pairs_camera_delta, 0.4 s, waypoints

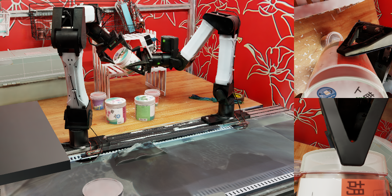R -78 -154 1458, -96 6 -27, -24 -64 73, 81. L -108 -176 1433, 60 51 62, 75 -62 -23, 84. Camera 550, 0 -95 -33

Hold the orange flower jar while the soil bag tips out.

R: position x=+0 y=+0 z=+0 rotation rx=-0.2 ry=+0.1 rz=-0.1 grip=-11 | L: position x=+0 y=+0 z=+0 rotation rx=-21.9 ry=-18.4 rz=-23.4 grip=-14
